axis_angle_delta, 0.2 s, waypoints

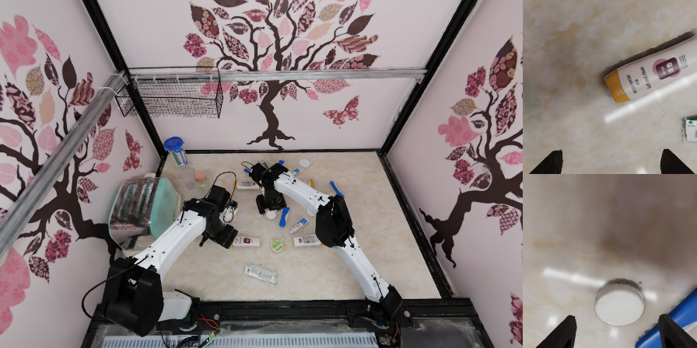R 376 31 34, 3 2 -100, 27 -96 -1, 62. L 233 209 99, 15 -8 -99, -48 -88 0, 73. Camera -127 63 881, 64 0 -77, -1 -100 -1

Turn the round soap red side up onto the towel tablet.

right position: -0.2 -0.3 -2.5; rotation: -0.59 0.81 0.04 1.8; gripper: 6.2
left position: 0.0 0.0 0.0; rotation: 0.24 0.78 0.58 0.4; gripper: 7.4
